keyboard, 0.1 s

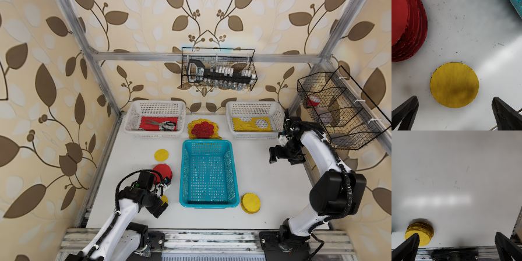R 403 749 403, 0 100 -1, 100 0 -6, 93. L -175 853 255, 18 96 21, 74 1 -68, 92. Camera 900, 0 79 62, 100 0 0

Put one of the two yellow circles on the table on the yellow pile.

-
